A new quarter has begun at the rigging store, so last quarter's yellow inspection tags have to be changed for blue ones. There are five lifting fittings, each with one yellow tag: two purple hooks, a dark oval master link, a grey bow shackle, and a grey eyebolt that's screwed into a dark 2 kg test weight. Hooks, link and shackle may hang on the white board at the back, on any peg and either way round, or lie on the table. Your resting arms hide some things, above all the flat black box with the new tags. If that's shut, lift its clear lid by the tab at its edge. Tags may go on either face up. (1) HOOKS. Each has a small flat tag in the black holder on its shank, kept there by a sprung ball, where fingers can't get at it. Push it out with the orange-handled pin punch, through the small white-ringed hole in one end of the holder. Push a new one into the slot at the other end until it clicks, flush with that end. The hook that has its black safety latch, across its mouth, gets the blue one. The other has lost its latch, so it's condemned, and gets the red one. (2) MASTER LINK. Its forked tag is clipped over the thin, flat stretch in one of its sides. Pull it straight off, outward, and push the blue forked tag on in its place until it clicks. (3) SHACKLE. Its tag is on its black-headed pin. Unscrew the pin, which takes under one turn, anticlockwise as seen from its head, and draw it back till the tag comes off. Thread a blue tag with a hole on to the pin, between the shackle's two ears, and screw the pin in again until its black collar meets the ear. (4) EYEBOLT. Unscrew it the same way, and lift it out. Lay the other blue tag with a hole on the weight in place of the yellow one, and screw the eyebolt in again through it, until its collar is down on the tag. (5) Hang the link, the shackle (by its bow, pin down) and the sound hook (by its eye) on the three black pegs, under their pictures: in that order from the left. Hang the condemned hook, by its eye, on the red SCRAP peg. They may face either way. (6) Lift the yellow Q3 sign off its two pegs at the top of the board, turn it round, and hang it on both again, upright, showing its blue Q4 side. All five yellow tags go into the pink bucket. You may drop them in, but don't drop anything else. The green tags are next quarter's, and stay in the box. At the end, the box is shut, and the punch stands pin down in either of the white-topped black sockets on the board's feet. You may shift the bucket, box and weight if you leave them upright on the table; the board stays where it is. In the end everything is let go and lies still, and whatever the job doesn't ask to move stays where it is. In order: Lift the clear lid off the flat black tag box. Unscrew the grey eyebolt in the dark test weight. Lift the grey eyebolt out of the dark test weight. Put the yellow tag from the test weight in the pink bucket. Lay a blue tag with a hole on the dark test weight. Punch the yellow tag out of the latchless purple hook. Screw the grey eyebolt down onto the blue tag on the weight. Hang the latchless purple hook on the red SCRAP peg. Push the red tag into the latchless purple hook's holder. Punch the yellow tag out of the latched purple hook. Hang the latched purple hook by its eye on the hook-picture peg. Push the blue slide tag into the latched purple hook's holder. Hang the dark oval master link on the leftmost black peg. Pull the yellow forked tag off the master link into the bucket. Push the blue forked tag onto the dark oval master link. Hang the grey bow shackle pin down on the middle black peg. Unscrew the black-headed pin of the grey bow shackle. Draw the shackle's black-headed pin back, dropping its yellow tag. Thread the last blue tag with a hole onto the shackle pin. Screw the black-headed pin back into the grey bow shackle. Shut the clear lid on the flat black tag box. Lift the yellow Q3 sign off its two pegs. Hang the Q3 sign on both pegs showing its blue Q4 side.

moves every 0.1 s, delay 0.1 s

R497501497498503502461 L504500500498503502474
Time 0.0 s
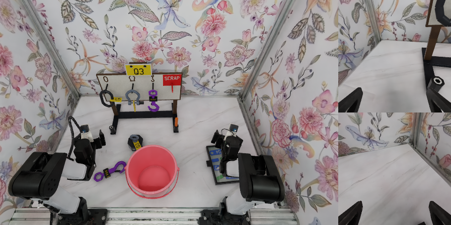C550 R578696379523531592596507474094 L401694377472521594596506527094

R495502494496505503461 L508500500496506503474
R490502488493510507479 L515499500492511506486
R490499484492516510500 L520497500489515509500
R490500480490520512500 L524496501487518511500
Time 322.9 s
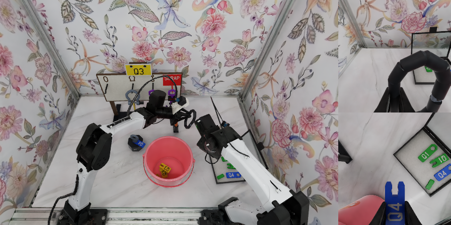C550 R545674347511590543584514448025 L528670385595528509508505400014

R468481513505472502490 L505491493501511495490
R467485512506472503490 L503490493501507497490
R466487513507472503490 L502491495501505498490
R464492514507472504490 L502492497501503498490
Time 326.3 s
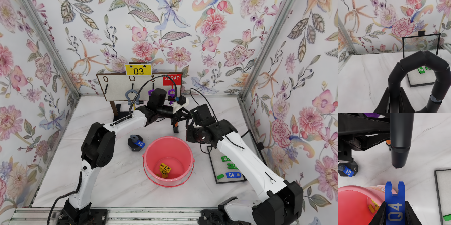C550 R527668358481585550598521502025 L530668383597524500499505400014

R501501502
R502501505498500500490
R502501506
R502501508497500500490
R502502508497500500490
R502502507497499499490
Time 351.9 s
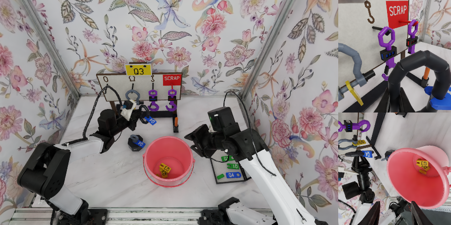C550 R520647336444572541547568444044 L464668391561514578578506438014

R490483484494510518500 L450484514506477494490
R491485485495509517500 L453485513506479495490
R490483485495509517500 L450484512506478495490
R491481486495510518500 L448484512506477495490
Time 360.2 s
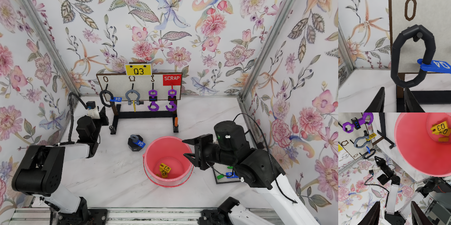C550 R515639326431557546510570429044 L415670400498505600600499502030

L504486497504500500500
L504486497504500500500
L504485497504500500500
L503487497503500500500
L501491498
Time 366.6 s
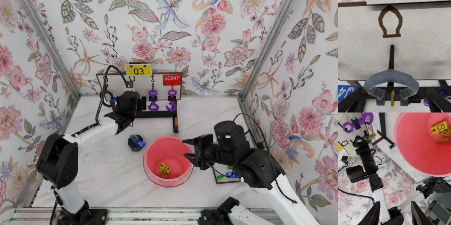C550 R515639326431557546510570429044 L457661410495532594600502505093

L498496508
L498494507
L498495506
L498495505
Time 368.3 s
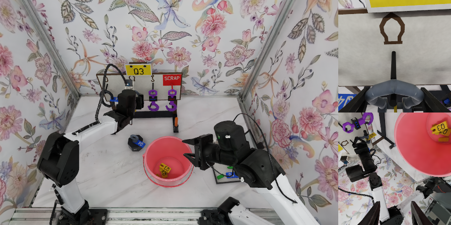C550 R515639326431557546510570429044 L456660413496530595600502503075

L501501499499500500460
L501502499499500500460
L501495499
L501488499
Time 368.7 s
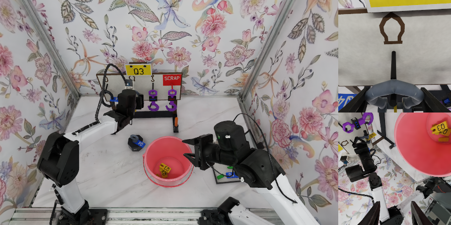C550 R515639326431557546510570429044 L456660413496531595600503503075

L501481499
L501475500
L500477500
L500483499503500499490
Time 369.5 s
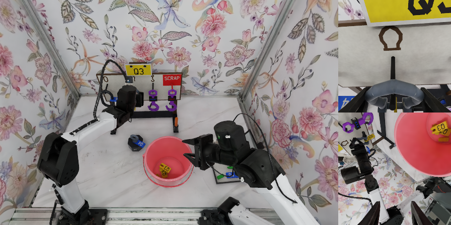C550 R515639326431557546510570429044 L456658412496535594600505503075

L500481475504499498490
L499477475506499497490
L499479476505499497490
L498481479505498497490
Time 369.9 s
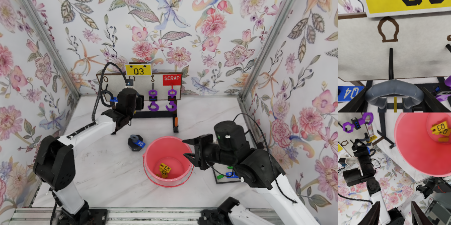C550 R515639326431557546510570429044 L457657407497535594600505501075

L496481482505497497490
L496482483505497498490
L496482483505497498490
L496482483505498497490
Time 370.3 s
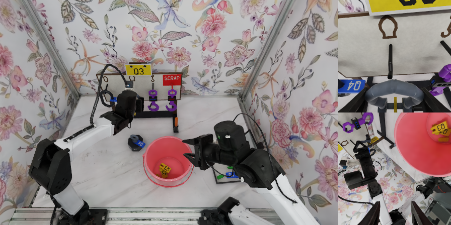C550 R515639326431557546510570429044 L458657404497535594600505501075

L496482485505498497490
L495482488505498497490
L496483491505497497490
L496484491505497497490
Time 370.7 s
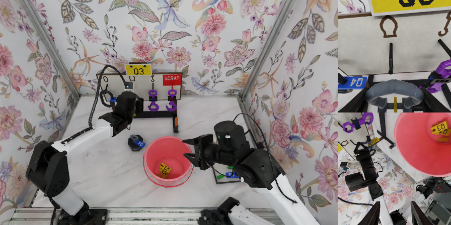C550 R515639326431557546510570429044 L457656402497535594600505501075

L496485492505498497490
L497485492505498498490
L497485494505498498490
L499486497504498498490
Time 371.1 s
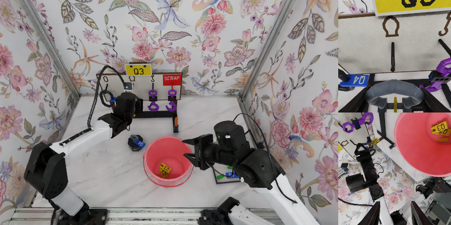C550 R515639326431557546510570429044 L457654400496533594600505502075

L499492499503499498490
L500497501
hold
hold
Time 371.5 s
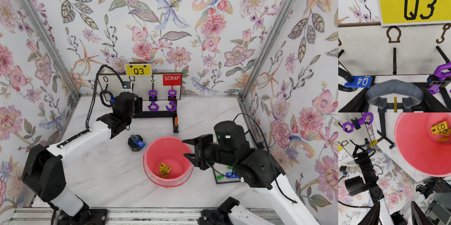C550 R515639326431557546510570429044 L456652400496531595600503504075

hold
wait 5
R496508507499503501492 L505503491499503498490
R492516513498505503492 L509505483499505496490
R489517515498505503500 L516504470498509492490
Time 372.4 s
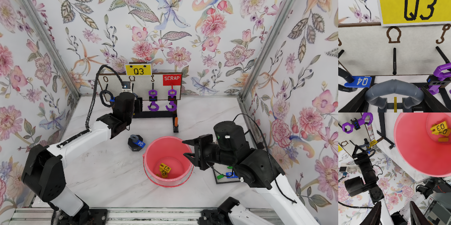C550 R515641326432557546509568428036 L457653398496532595600502503075

R487510515500503503500 L522498462499512489490
R486501514502502503500 L524493463499512488490
R490498511503502503500 L525489464499512487490
R493498508502501502500 L526490465497513487490
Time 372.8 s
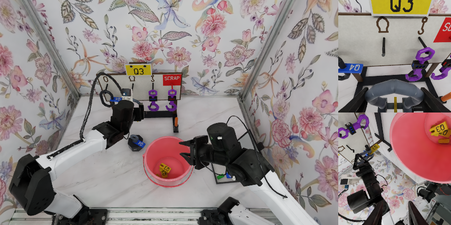C550 R512645329432557546507567426036 L463651387510531595599491492075

R496497506502501502500 L523495468496512489490
R497497505 L524495466495513489490
R498497504 L525494466494513489490
R498498504 L524495468494513490490
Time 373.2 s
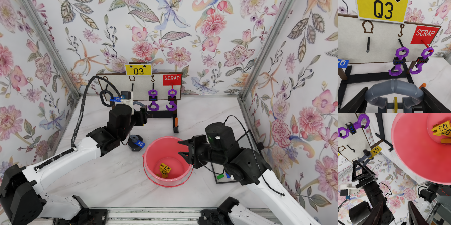C550 R511645330432557546507568427036 L470646377525529592596479481075

R498499503 L525494466494513490490
R499500502 L526494465494513490490
L525496466494513490490
L526499464495513490490
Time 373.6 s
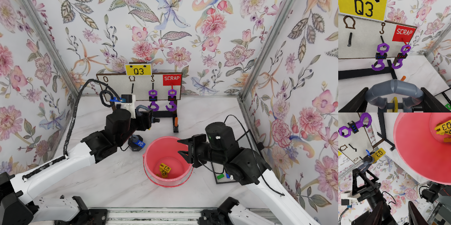C550 R511644330432555547506569428036 L478640367540527588589467469075

L525501463495513490490
L526502463495513491490
L525501464496512491490
L521502468497510491490
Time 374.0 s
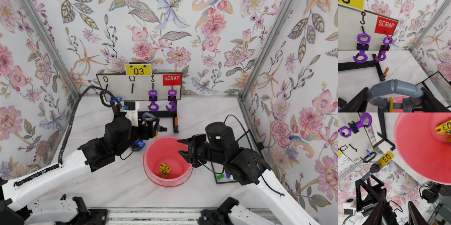C550 R511644330432555548505569428036 L486640355553526581581458460075

L518503472497508492490
L515502478498506493490
L513500483499505493490
L508498489499503495490
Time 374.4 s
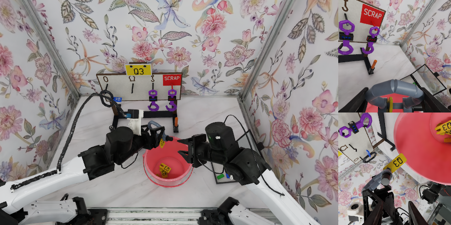C550 R511644330432555548505569428036 L491642347560524576575452455075

L505499491500502495490
L504498492500502496490
L505499491500502496490
L505499491500502497490
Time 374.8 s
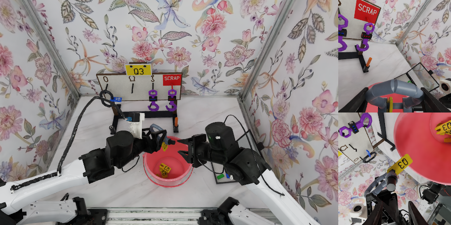C550 R511644330432555548505569428036 L492642344563523574573449454075

L505500492500502497490
L505501492500502497490
L503500494
L502499496
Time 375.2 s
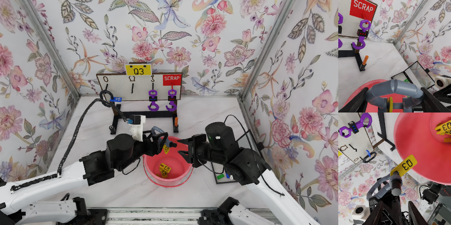C550 R511644330432555548505569428036 L494643341565522573571447453075

L501498498
L501498499
hold
hold
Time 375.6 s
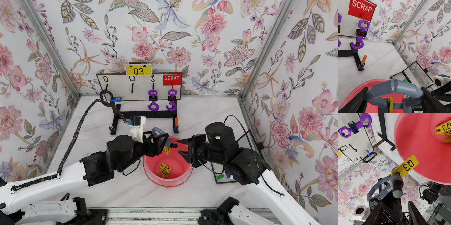C550 R511644330432555548505569428036 L494642341565521573570447453075

hold
hold
hold
R501503501501499502500
R502507503501498504500
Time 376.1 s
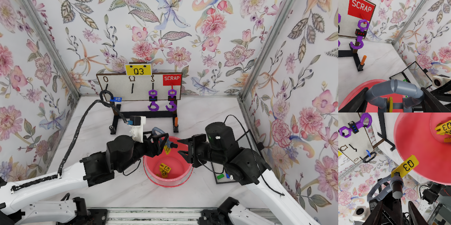C550 R511645330432556547506569427036 L494642341565521573570447453075

R501505502501498504500
R499497500503497504500
R490494502505496504500
R484498505504496503500
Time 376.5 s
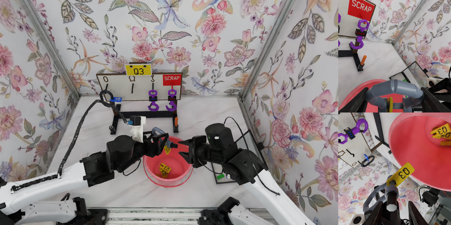C550 R512649332432556547504567426036 L494642341565521573570447453075

R484501506503497502500
R485500506503498502500
R487501508503499502500
R491499506
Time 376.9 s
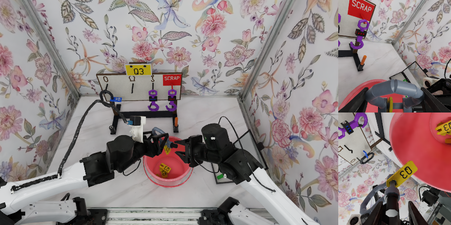C550 R507651333430555545506568427036 L494642341565521573570447453075

R495496504
R497493502503500502500
R497494502
R498495501
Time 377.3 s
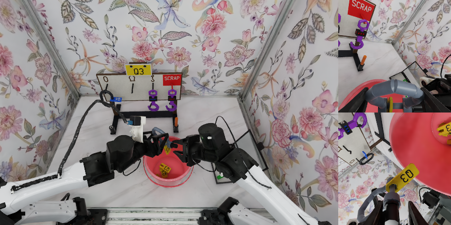C550 R507651334430555546506568427036 L494642341565521573570447453075

R498495501501500502495
R498496500501500501495
R499497500501500501495
R499498500501500501495
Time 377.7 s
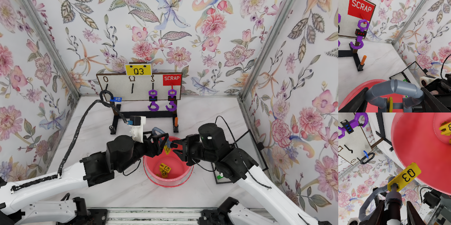C550 R506651334430554546505569428031 L494642341565521573570447453075

R500498501500500500495
R500499500500500500495
R501499500500500500495
R501499500500500500495
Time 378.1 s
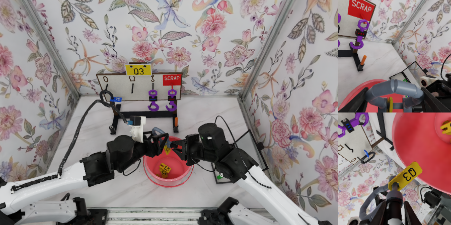C550 R506650334429553547505569428023 L494642341565521573570447453075

R501499500500500500495
R500499500500500500495
R500499499500500500495
R500500499500500500495
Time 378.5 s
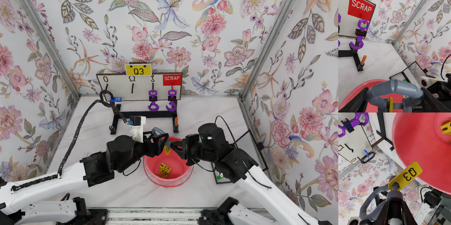C550 R506650334429553547505569428017 L494642341565521573570447453075

R500499500500500500495
R501499500500500500495
R500499500500500500495
R500499499516489490508
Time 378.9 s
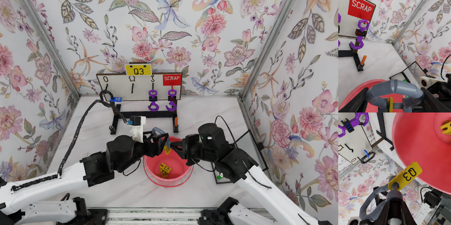C550 R506650334429553547505569428017 L494642341565521573570447453075

R500499499531477479500
R501499500545468471500
R501499500552463466500
R501499499555461464500
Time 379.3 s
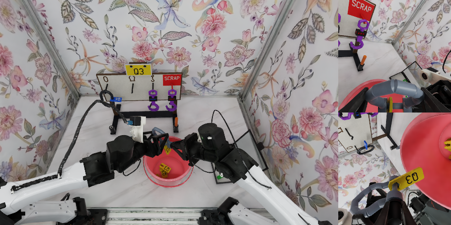C550 R506650334429553547535584458017 L494642341565521573570447453075

R501499499557460463500
R501499499558459462500
R501499498558458462500
R501499498558458462500
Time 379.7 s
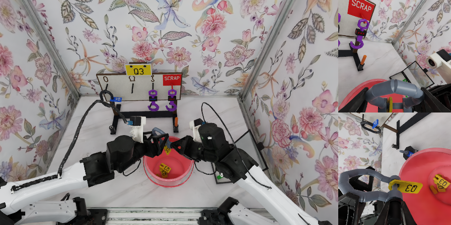C550 R505649335429552547566572522017 L494642341565521573570447453075

R502500498558458461500
R502500499559459461500
R503500499559459461500
R503500499558459461500
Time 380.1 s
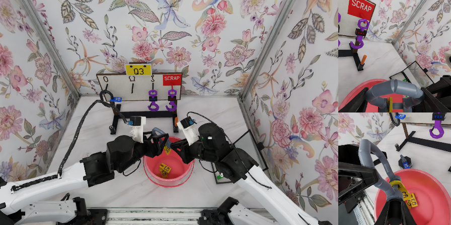C550 R505649334428551547563520575017 L494642341565521573570447453075

R503500499558459461500
R503500499558459461500
R503500499558460462500
R504500499548467468500
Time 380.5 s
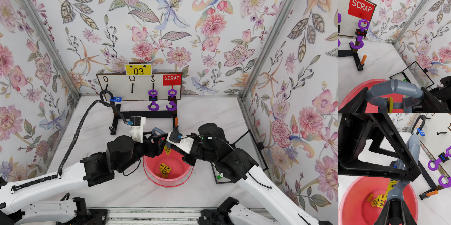C550 R504648333426550546524457587017 L494642341565521573570446453075

R506500500538474474500
R506499499531480479500
R507499499527483481500
R507498499525484483500
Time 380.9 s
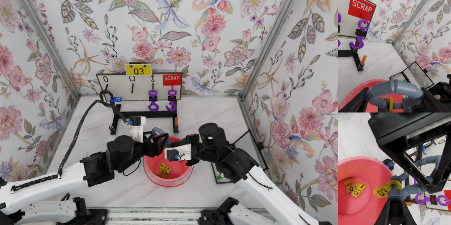C550 R504649332426550545492427568017 L494642341565521573570446453075

R508498499523485484500
R508498499523485484500
R508498499522486484500
R508498499523486484500
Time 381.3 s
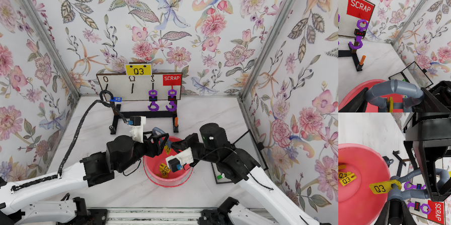C550 R505648332426551544471417548017 L495642341566520572569446452075

R508498499522486484500 L499502501
R509497499523486484500 L498501501
R509497499523486485500 L499502500
R509497499523486485500 L499501500
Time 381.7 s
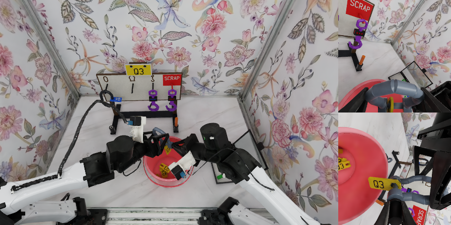C550 R506649331426552543454414524017 L495642340566520572569446452075

R509496499523487485500
R508496500517491489500 L498502501
R508496500511495493500 L498502501
R508496501506499496500 L498501501
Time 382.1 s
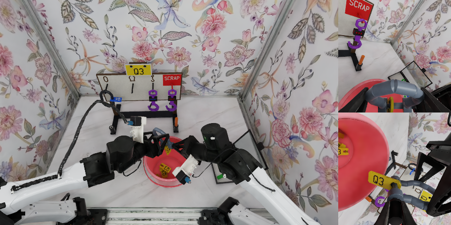C550 R506649331426552543444417503017 L495642340566520572569446452075

R508496501504501497500 L498501501
R508496501503502498500 L498501501
R508496501502502499500 L498502501
R507496501 L498501501
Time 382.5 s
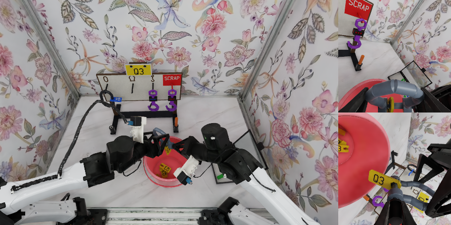C550 R506649330426552542443418500017 L495642340567520572568446451075

R506497502 L498502502
R506498502501503499500 L497502502
R506498502501503499500 L497502502
R503499503 L497502502
R500501504 L497502502
R497503506 L497502502
R495505508 L497502502
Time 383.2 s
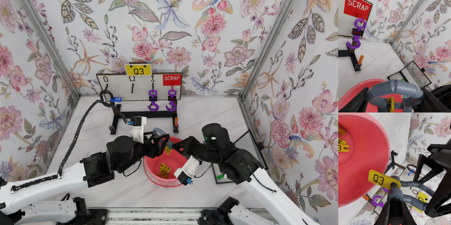C550 R506648330426552543442418500017 L495642340567520572568446451075

R496504508 L498502502
R496504508 L499502502
R497504507500502500520
R497504506500502500520
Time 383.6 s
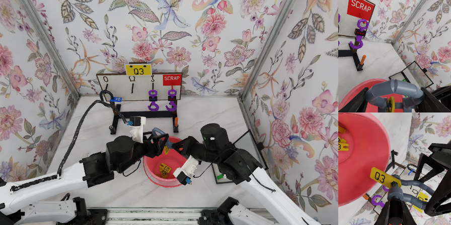C550 R507649331428553545441419500024 L494643341565522573570447453075

R496504504499501501512 L502499499
R495504503 L503496499
R495505501 L503495499
R496505500 L503496499
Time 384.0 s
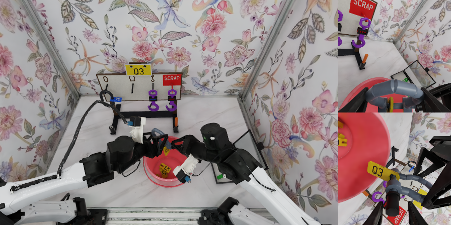C550 R506648333428552547441419500036 L494643341564523573571447454075

R501503497 L503495499
R506499494 L503496499
R506498494 L503497499
R509496491 L502498499
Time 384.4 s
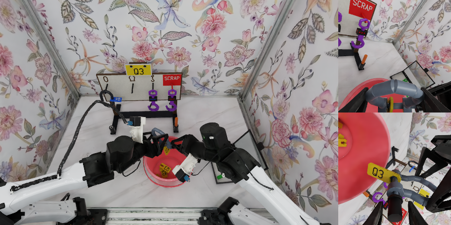C550 R507649333428552547442419501036 L494642341565521573570447453075

R510494488
R512493487
R513490486499498500500
R509490488483509511500
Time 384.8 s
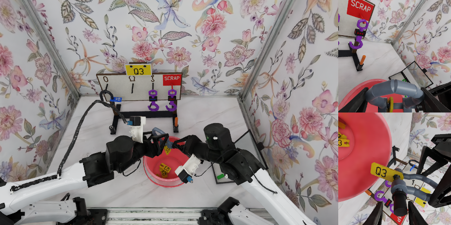C550 R510648332429552547442418503036 L494642340566520572569446452075

R505492489467521521500
R502495491453530531500
R502496493445536536500
R502496494442539538500
